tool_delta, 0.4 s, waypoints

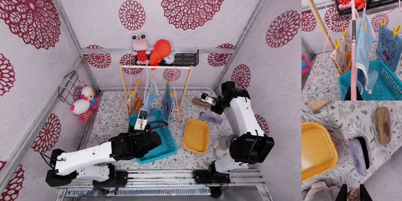R 407 660 482, 0 94 35, 61 -28 74, 18. L -55 549 335, -1 27 96, 98 21 -5, 3. Camera 896, 0 76 64, 100 0 0

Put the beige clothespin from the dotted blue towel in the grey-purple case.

R462572575515471477495 L500500500500500500497
